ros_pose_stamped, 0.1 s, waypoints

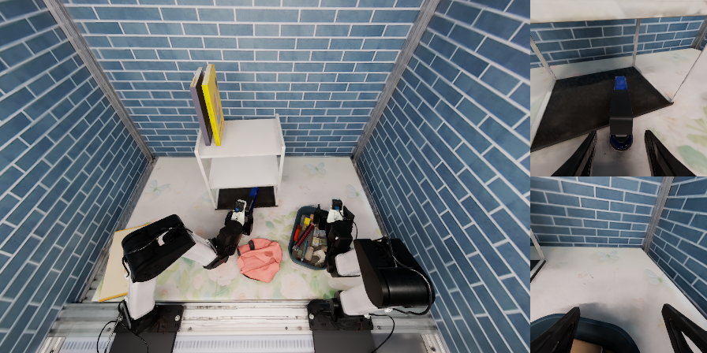R 349 -336 115, 96 -20 -19, -18 -98 13, 93. L 362 17 68, 93 -25 -28, -26 -96 -2, 55. Camera -56 -58 802, 64 -1 -77, -1 -100 1
right_pose: {position: {x: 0.3491, y: -0.3362, z: 0.1148}, orientation: {x: 0.772, y: -0.029, z: 0.626, w: 0.106}}
right_gripper: {position: 0.0926}
left_pose: {position: {x: 0.3615, y: 0.0172, z: 0.0682}, orientation: {x: 0.791, y: -0.113, z: 0.597, w: 0.071}}
left_gripper: {position: 0.0554}

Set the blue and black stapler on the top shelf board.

right_pose: {position: {x: 0.3492, y: -0.3362, z: 0.1151}, orientation: {x: 0.772, y: -0.029, z: 0.626, w: 0.106}}
left_pose: {position: {x: 0.3777, y: 0.0095, z: 0.0700}, orientation: {x: 0.785, y: -0.113, z: 0.605, w: 0.069}}
left_gripper: {position: 0.0552}
